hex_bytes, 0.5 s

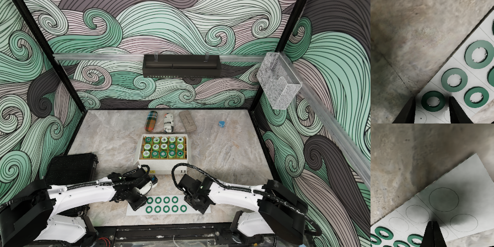R 60 849 241, -13 99 10, 78 16 -60, 0. L -186 847 256, 13 99 11, 67 -1 -75, 39. Camera 865, 2 76 65, 100 -2 0

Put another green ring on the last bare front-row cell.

8077FD8007F880F7FEFFF8087F17FA81580A7EAB12
